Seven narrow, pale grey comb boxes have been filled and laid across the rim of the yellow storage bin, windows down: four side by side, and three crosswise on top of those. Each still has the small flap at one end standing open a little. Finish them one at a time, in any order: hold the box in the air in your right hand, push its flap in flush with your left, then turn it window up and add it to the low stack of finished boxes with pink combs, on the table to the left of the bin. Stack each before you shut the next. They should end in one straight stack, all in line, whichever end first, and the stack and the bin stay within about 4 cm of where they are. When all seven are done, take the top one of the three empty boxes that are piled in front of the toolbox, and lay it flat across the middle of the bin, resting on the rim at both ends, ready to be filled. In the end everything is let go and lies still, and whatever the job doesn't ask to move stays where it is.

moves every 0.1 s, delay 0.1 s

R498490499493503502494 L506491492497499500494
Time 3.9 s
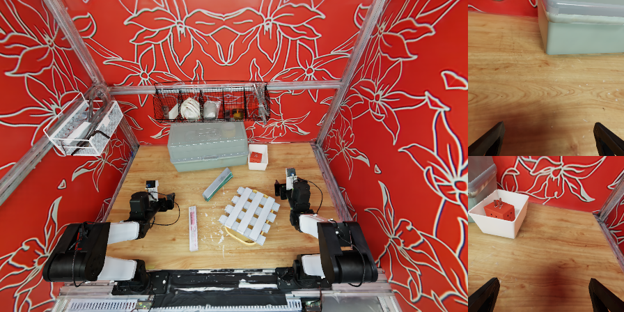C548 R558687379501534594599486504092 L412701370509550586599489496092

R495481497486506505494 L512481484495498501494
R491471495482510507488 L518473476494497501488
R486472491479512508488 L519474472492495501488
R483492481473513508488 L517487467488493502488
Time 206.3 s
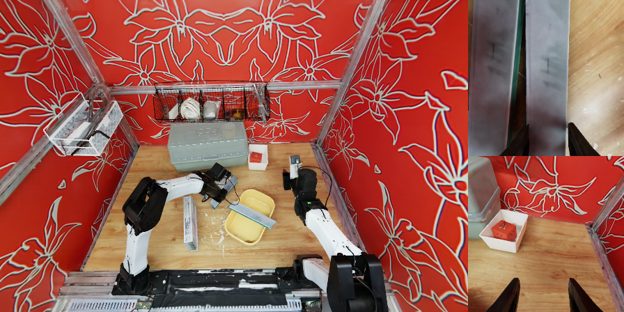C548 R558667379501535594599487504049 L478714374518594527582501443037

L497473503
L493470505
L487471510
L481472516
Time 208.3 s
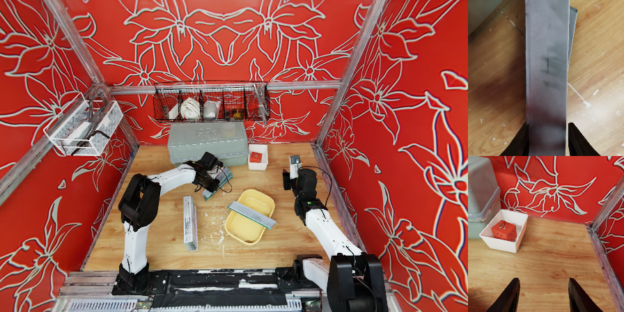C548 R558667379501535594599487504049 L469708384517594529583502444037

L499506497
L499506497
L499505498
L500503499
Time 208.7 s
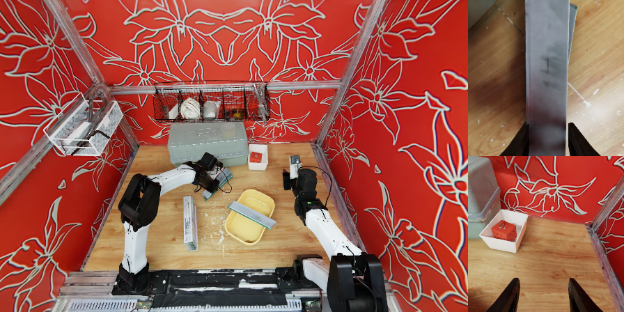C548 R558667379501535594599487504049 L469709383518594528583501444037

hold
hold
hold
hold
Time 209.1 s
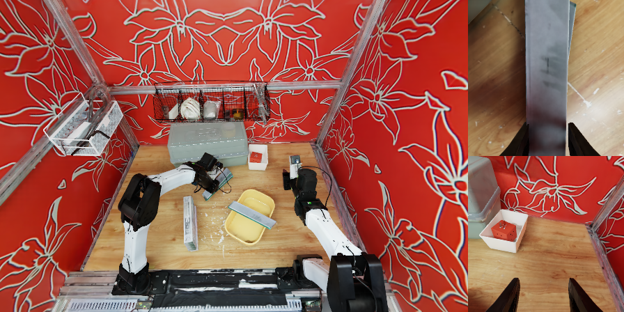C548 R558667379501535594599487504049 L469710383519594528582500443037

hold
L499502499
L499504499
L499503499500500501534
L500501500501500500534
L500500501501500500520
hold
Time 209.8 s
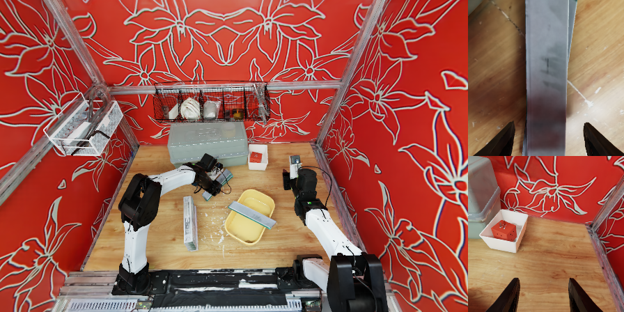C548 R558667379501535594599487504049 L469711383519594527582500443070

L500498501
L500498501
L500497501
L500497501
L500489501
L500482501
L498463498
L497445496
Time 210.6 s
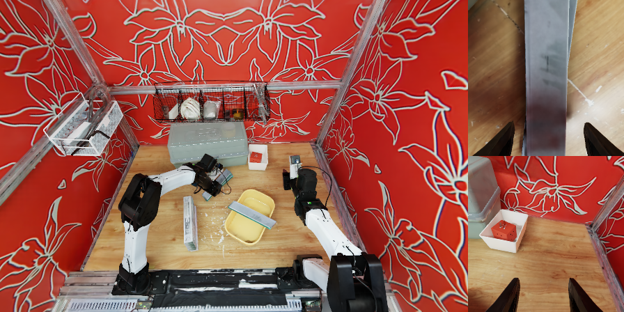C548 R558667379501535594599487504049 L469711382518595526582500443070

L495428494
L493417492
L494436492
L493462491
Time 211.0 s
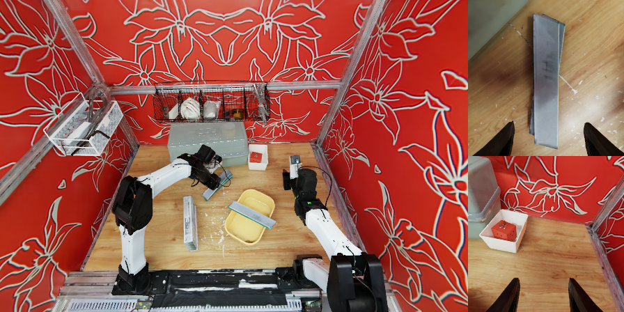C548 R558667379501535594599487504049 L469693382519594529582500443070

L492486490
L493494493498500502500
L496492496
L497491498
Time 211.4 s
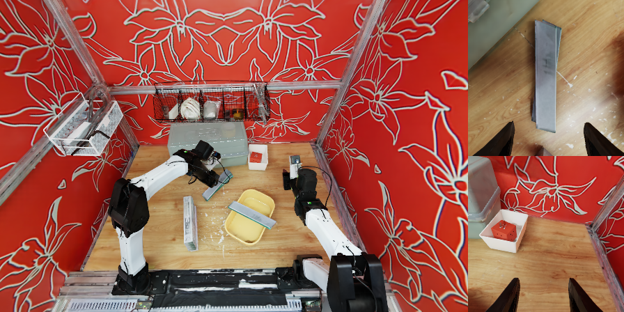C548 R558667379501535594599487504049 L468689381519594527582500443070

L497491499
L499490501
L500490502
L501491502
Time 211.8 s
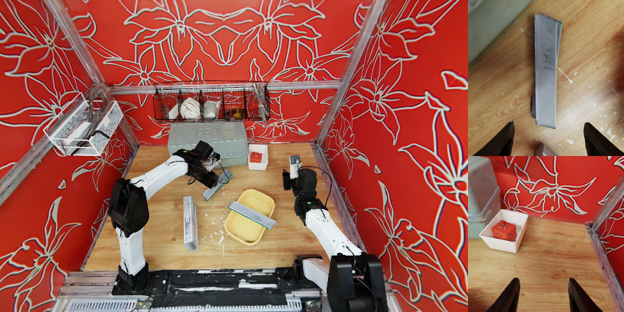C548 R558667379501535594599487504049 L467689379518595526582500443070

L501493502
L501497502
hold
hold
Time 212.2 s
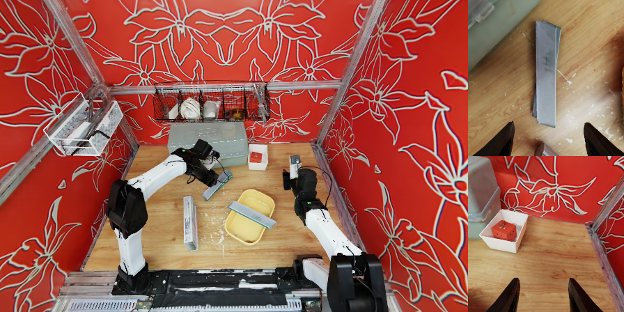C548 R558667379501535594599487504049 L467687380519594528582500443070

hold
hold
hold
hold
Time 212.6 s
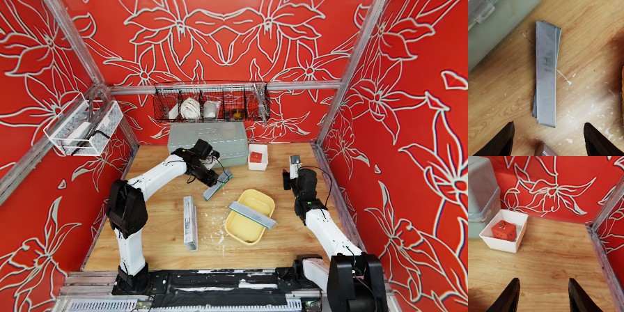C548 R558667379501535594599487504049 L467686380519594528582500443070

hold
hold
hold
hold
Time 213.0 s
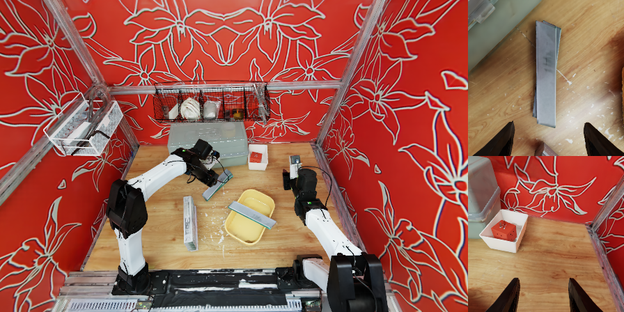C548 R558667379501535594599487504049 L467686380519594528582500443070

hold
hold
hold
hold
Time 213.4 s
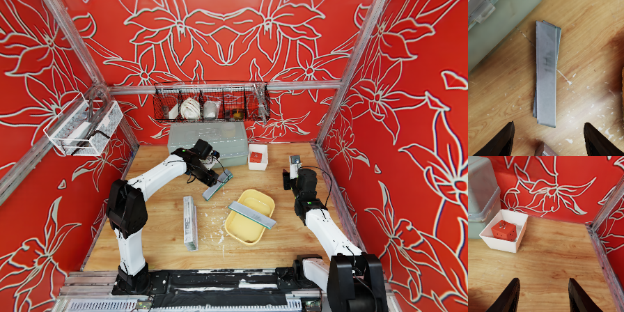C548 R558667379501535594599487504049 L467686380519594528582501443070

done
